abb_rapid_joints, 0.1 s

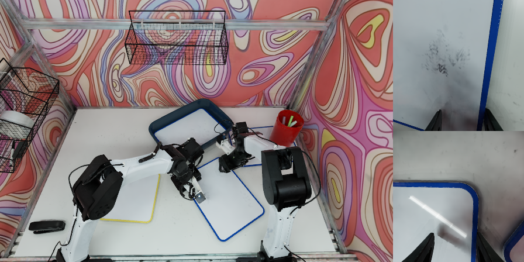R joints 8 112 72 -40 -17 -20, 374 -201 20, 12 31 -94, 50 -84 -21, 51. L joints -49 125 93 -44 7 99, 292 -54 20, 5 -25 -97, -52 82 -24, 48. Camera -120 -74 868, 63 0 -77, -1 -100 0
T_ROB_R: MoveAbsJ [8.4,112.2,72.0,-40.4,-17.1,-19.8], vmax, fine, tool0;
T_ROB_R: g_MoveTo 51.3;
T_ROB_L: MoveAbsJ [-48.9,124.7,92.6,-44.4,7.5,99.4], vmax, fine, tool0;
T_ROB_L: g_MoveTo 47.8;

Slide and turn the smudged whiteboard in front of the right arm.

T_ROB_R: MoveAbsJ [9.8,118.3,77.5,-50.6,-23.7,-35.5], vmax, fine, tool0;
T_ROB_L: MoveAbsJ [-53.4,121.0,87.0,-33.9,11.1,80.1], vmax, fine, tool0;
T_ROB_L: g_MoveTo 47.2;
